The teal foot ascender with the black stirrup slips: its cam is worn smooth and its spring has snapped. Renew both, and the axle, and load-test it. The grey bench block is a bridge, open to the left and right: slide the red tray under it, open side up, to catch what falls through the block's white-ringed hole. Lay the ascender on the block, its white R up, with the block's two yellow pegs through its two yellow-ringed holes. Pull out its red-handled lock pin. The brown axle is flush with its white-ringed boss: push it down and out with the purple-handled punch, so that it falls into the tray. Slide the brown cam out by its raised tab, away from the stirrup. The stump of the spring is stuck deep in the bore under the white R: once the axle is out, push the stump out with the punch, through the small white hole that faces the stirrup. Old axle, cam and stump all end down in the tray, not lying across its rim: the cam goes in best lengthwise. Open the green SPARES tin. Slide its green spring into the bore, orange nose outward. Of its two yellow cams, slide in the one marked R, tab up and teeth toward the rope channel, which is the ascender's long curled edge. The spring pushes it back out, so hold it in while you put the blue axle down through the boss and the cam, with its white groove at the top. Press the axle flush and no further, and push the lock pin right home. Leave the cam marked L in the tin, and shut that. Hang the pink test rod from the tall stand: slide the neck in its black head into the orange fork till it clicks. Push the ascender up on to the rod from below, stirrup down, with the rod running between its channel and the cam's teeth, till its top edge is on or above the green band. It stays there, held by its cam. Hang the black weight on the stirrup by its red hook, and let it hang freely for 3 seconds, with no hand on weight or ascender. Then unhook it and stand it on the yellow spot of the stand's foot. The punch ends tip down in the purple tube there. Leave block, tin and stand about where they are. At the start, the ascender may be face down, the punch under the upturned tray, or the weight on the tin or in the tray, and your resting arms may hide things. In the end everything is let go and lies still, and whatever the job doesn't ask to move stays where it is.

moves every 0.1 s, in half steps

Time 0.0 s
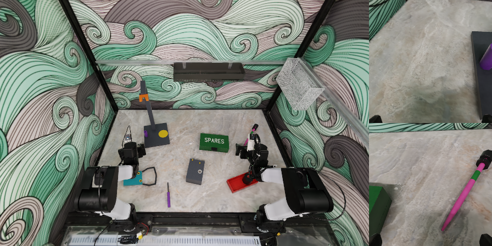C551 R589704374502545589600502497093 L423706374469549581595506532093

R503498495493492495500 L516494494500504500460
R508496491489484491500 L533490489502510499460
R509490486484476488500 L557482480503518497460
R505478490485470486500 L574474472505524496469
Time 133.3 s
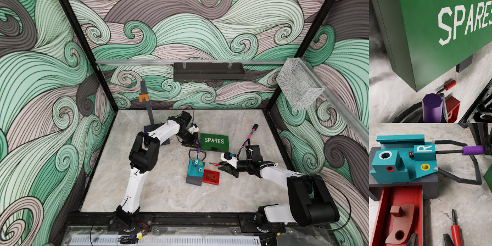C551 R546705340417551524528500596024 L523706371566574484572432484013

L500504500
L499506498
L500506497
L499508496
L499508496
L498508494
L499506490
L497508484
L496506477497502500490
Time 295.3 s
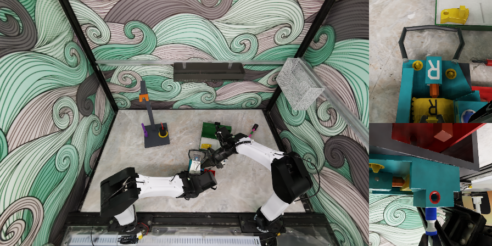C551 R520692333423558473533500405005 L514702335512566574599501483010

R506528500500502494500 L517500495
R506528500499502493500 L519498494
R504528502 L517498495
R503530500499500496500 L517500495
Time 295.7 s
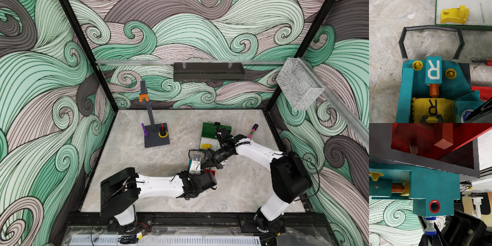C551 R520694332423558474533500405005 L514702335512566574599501484010

R503532500 L517500495
R503534500 L517500495
R506534500498502491500 L517500495
R508534501499502490500 L517500495
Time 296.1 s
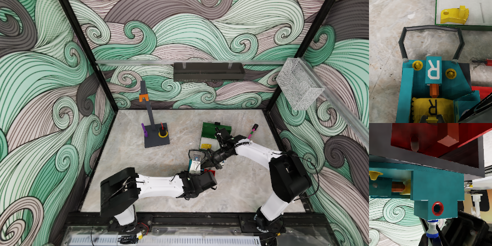C551 R519694332421555473533502406005 L514702335512566574599501484010

R510534499498502489500 L517498495
R511532501499502487500 L517500495
R511534501498502486500 L517498495
R513532499498502486500 L517500495
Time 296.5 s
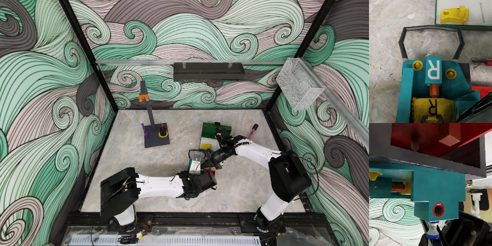C551 R519694332420554473533502406005 L514702335512566574599501484010

R511530498498502486500 L517498495
R513530499499502487500 L517498495
R513530499499502487500 L517500495
R513530499499502487500 L517500495
R513530499498502486500 L519498497
R513530499498502486500 L517498495
R513530499498502486500 L517500495
R513530499498502486500 L517498495
R513530499498502486500 L517498495
R511522498499502487500 L517498495
R510514499498502489500 L517500495
R510508499498502489500 L517498495
R510502499498502489500 L517498495
R510496499498502489500 L517498495
R508494501499502490500 L517500495
R508488501501502492500 L517500495
R506484500499502493500 L517500495
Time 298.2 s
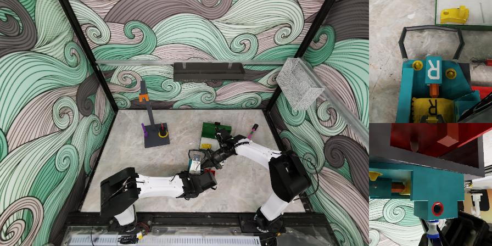C551 R519694332421555473533501406005 L514702335512566574599501484010

R506484500500502494500 L519498494
R506484500500502494500 L519498494
R504486502 L519498494
R504486502 L517498493
R504486502 L519498491
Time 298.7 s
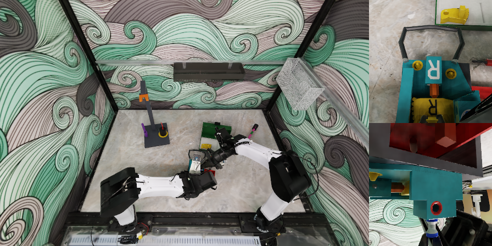C551 R519694332422556473533500406005 L514702335512566574599501484010

R504486502 L519496491
R504486502 L519496491
R501486502 L519496491
R500488500 L519496491
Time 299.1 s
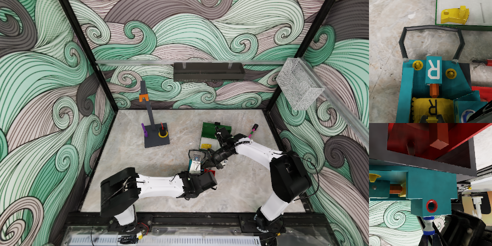C551 R520694332424559473532498405005 L514702335511566574599501484010

R497488500 L519496491
R496488501 L517498493
R494488500502498506500 L516498494
R494488500501498507500 L515498492499504496491
R494488500501498507500 L515498492
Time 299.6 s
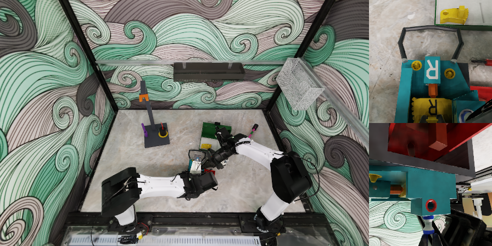C551 R521694332424560473532498405005 L515702335511566574599502484010

R496488501501498507500 L513498494
R494488500501498507500 L512496495
R494488500 L512498495
R494492500 L512498495
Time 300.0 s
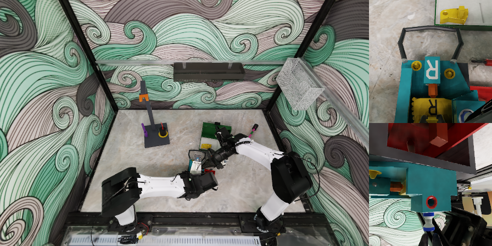C551 R520693332424559473532498405005 L515702335511566575599502484010

R496494501 L512498495
L512498495
L512498495
L512498495
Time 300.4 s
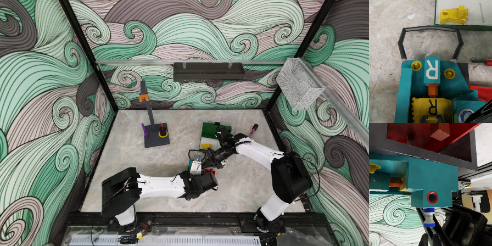C551 R520692332423557472533499406005 L515702335511566575599502484010

L512496495
L512498495
R501506504 L512498495
R502508506 L510498494
R504512505502502496500 L510498494
R505518506500502494500 L510498494
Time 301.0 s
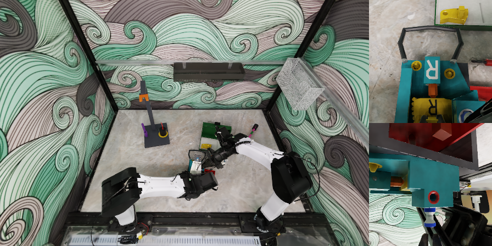C551 R520692332423557473533500406005 L515702335511566575599502484010

R507522505501502492500 L510498494
R510526505501504489500 L509498495
R510530505501504489500 L509498495
R511534504501504489500 L509498495
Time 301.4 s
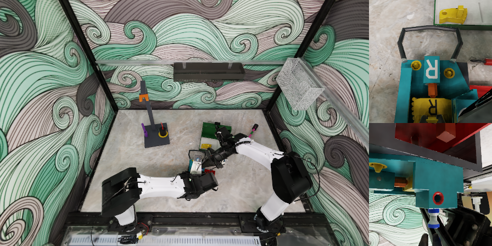C551 R520692333423558474533501406005 L515702334511566575599502483010

R510538502499502490500 L509498498
R509542498496502493500 L507498499
R507544496493502492500 L506498500
R508548493492502494500 L506498500
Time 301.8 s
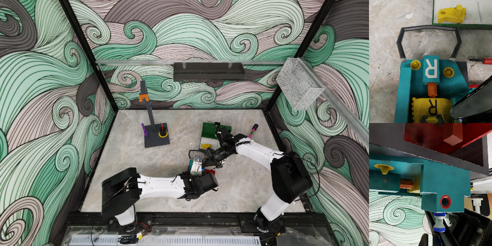C551 R520693334423558475533503406005 L515702334512566574598502483010

R508544493492502494500 L504498499
R509538492492502494500 L504498499
R509536492492502494500 L503498500
R509534492491502492500 L503498500
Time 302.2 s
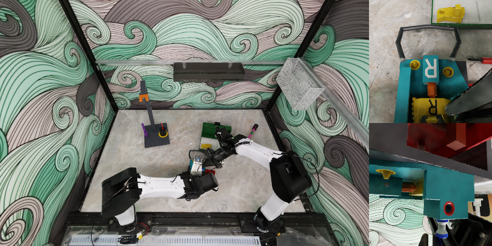C551 R519694334422558475533504406005 L516702334512566574598501482010

R509534492491502492500
R509532492492502491500
R512530492494502490500
R512530492494502487500
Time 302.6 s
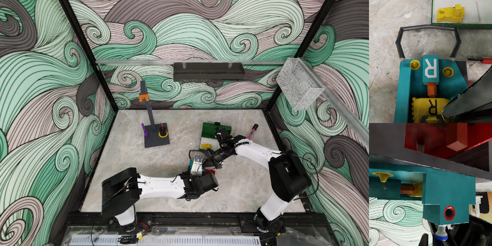C551 R519695334421555474533504406005 L516702334512566574598501482010

R513528494494502487500
R512528495494502487500
R512526495495502486500
R512526495497502487500
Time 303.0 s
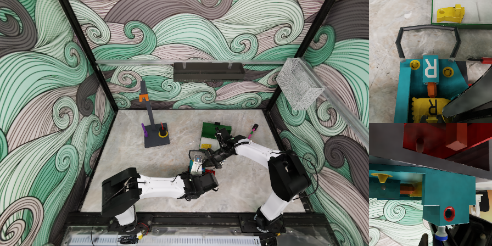C551 R519695334420554474533503406005 L516702334512566574598501482010

R512526495497502487500
R513526497497502487500
R512526495495502486500
R512526495495502486500
R510526496498502486500
R511526498498502486500
R511526498498502486500
R510518494497502487500
R509512492497502487500
R508500488496502490500
R507490486496502490500
R511486488498502491500
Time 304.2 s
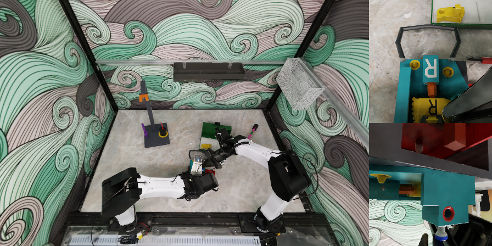C551 R519695333421555474533502406005 L516702334513566574598501482010

R514482488498502491500
R513482491499500493500
R513482497 L498496501
R510482499 L497496503
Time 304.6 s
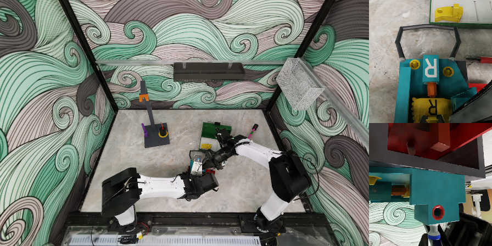C551 R520695332422556472533498406005 L516702334513566574598500482010

R508482501 L497496503
R505482503506500498500 L497496503
R504482507507500499500 L497496503
R504482507507500499500 L497496503
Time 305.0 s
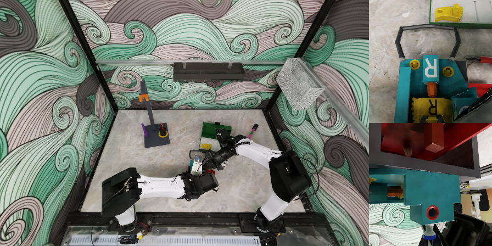C551 R521695331423556471533497406005 L516702334513566574598500482010

R504482507507500499500 L497496503
R502482506507500499500 L497496503
R501484507507502502500 L498498501
R500484506505502503500 L498498501
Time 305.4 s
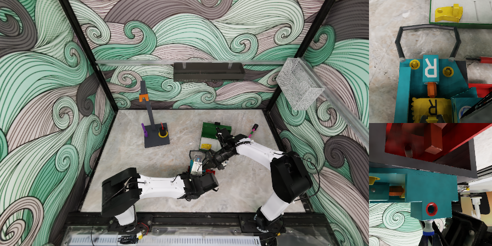C551 R522694331424559472533497405005 L516702334513566574598500482010

R495486504504500505500 L498498501
R491486502502498506500 L498498501
R490486501502498509500 L498498501
R490486501502498509500
R490486501502498509500 L498498501
R490486501501498507500 L498498501
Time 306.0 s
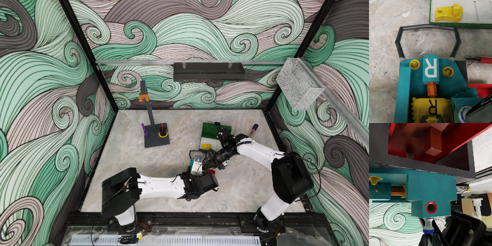C551 R522694332425560473532498405005 L516702334513566574598500482010

R491488502501500507500
R494490502502500506500
R496494501
hold
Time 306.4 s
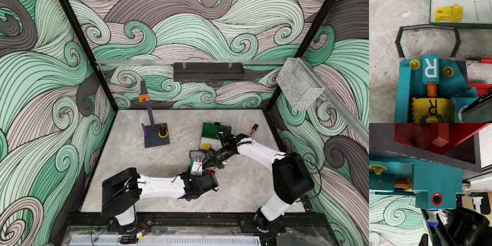C551 R522692332423558474532501405005 L516702334513566574598500482010

hold
R500504497
R502504499
R500504497
R500504497
R502504496
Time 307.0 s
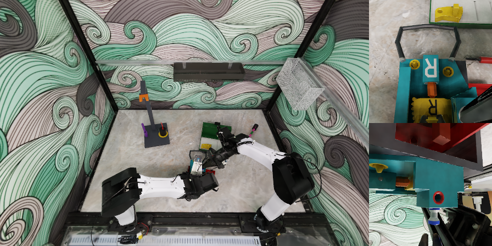C551 R521692332423558474532501405005 L516702334513566574598500482010

R502504496
R502504496
R502504496
R502506496 L498498504
R502508496 L497498505
R502508496 L497498505
R502506499 L495498507
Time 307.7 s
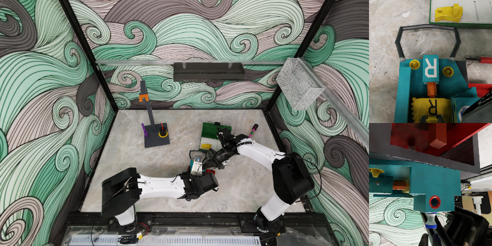C551 R522693332423558474532500405005 L516702334513566574598500482010

R500506500 L495498507
R500506500 L497498505
R502506499 L497498505
R502506499 L497498505
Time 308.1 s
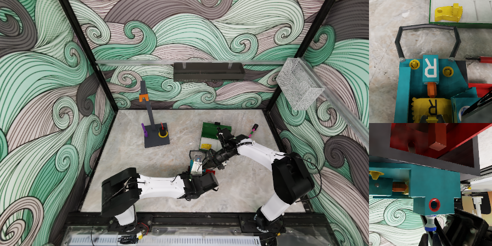C551 R522694332423558474532500405005 L516702334513567573598500482010

L497498505
L497498505
L497500505
L497500505
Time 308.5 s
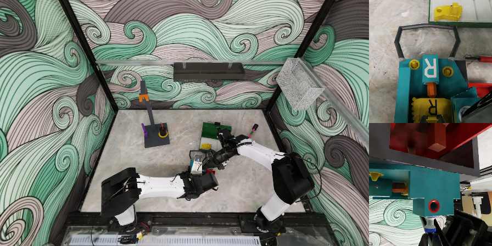C551 R522694332423558474532500405005 L516702334514567573598500481010

L497500505
L498500504
L498500504
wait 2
R501504502500500497500
R504508502500500494500
R507514502501500492500
R508518503502502487500
R511522504502502485500
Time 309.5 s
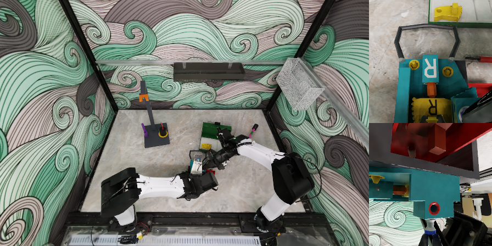C551 R522694332423559474532500405005 L516702334514567573598500481010

R511524504502502485500
R511528504502502485500
R511532504502502485500
R510536502501502486500
R510538502499502487500
R508536501499502490500
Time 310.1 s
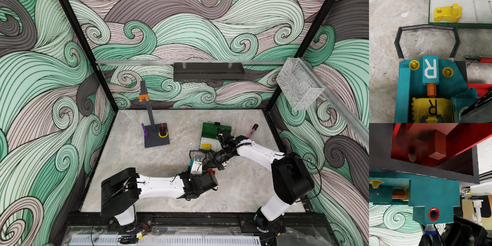C551 R522696332424560475532501405005 L516702334514567573598500481010

R507534502498502491500
R507532502498502491500
R507528502496502490500
R507528502496502490500
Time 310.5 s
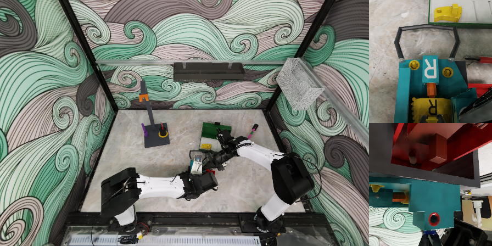C551 R522696332424560475532502405005 L516702334514567573598500481010

R507526502496502490500
R507526502496502490500
R507524502496502490500
R504514502
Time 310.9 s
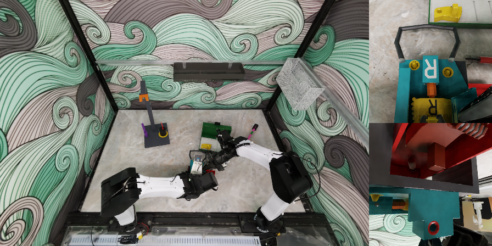C551 R522698332425561475532500405005 L516702334514567573598500481010

R503512500
R503512500
R504512502
R503512500
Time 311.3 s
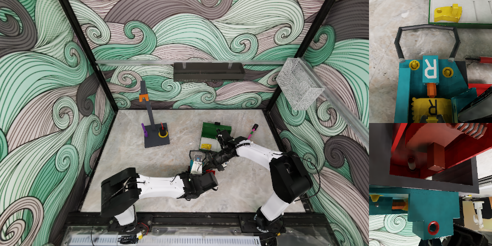C551 R522698332425561475531499405005 L516702334514567573598500481010

R503510500
R503510500
R503510500
R503510500
R503510500
R503510500
R503502500500498500500
R504492499500498503500
R506480498497498505500
R509466495497498508500
R516456494498498510500
R524444495499498508500
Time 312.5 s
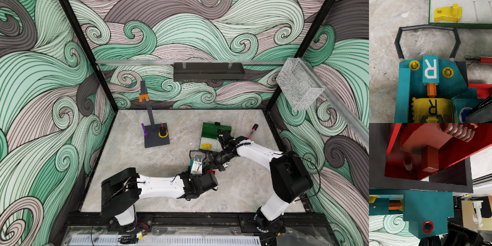C551 R524698331425561473532497405005 L516702334514567573598500481010

R520440496504498510500
R513438497505496512500
R504440499509496513500
R497444503509498513500
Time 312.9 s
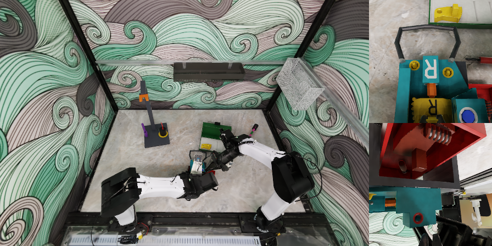C551 R527697330426561471532494405005 L516702334514566573598500481010

R495448504510498515500
R494448505510498515500
R494450505510498515500
R492450507510498515500
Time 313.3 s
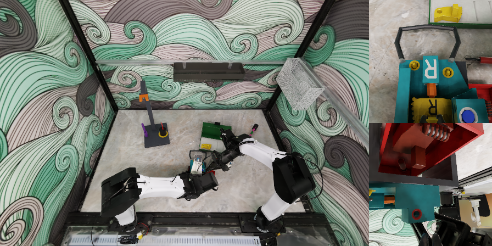C551 R528695330426561472532496405005 L516702334514567573598500481010

R492454507509500513500
R493468504503500513500
R496484498499500508500
R496496498
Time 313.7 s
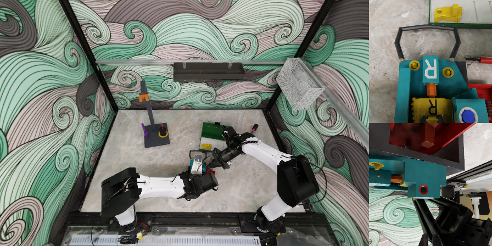C551 R527690331423558474532501405005 L516702334514567573598500481010

hold
hold
hold
hold
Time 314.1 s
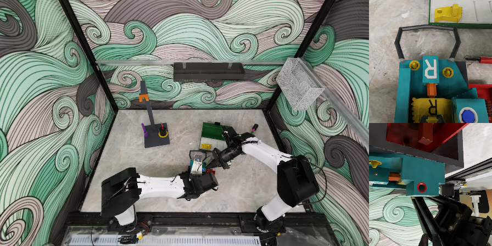C551 R527690331423558474533500405005 L516702334514567573598500481010

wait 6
L500498500500500500514
L500498500500500500511
L500500500500498500508
L493506498
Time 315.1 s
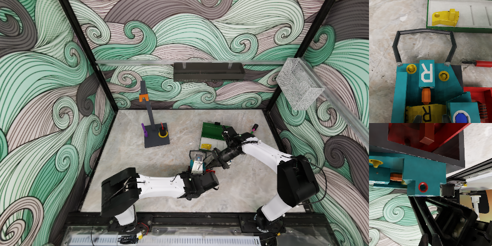C551 R527690331423558474533501405005 L517701334515566574598499482020

L492510497
L492508497
L492508497
L492508497
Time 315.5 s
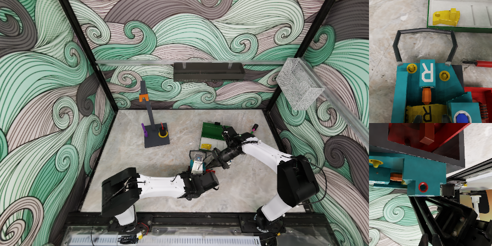C551 R527690331423558474532501405005 L517701334514566574598499482020

L490506498
L493506498
L493504498
L496504498
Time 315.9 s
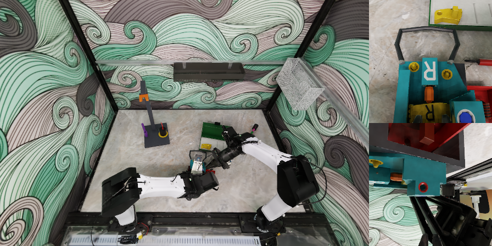C551 R527690331423558474532501405005 L517701334513566574598500482020

L496504498
L497502500
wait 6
R519496497 L499502498
R534494494
R556490488502496499500 L499490487
R566486482506490500500 L497480476
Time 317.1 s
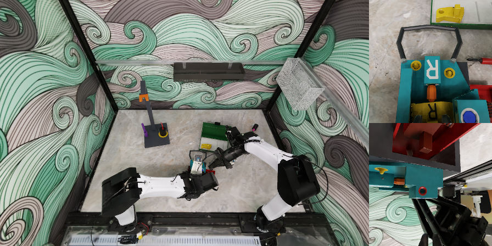C551 R532690332422558475531500405005 L516702334512567573598501483020

R548488476517476501495 L494464463500506497500
R526492475528464502495 L493446456500510494500
R510494481537456502500 L487442476503522492500
R504496489540454503500 L480454496505532490500
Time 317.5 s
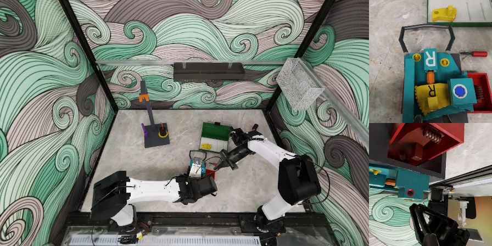C551 R537691329426560471543510410000 L513696328518566573597500477020

R502498493540454503500 L483476507505544493500
R503500495540454503500 L498480513503552492500
R505500493540452503500 L515478511505558488500
R506500495541452504500 L524474509507564483500
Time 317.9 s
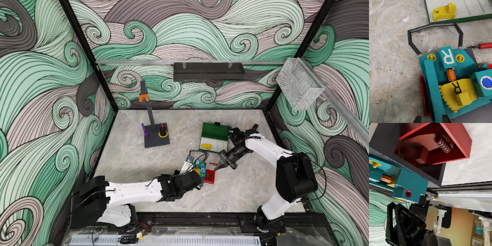C551 R537692328431565467560525424000 L506697331529566570592502460020

R503500495541452504500 L527474506507566481500
R503500495541452504500 L528472505507568481500
R505500496541454504500 L532468504508570479500
R504500499541454504500 L533466501511572479500
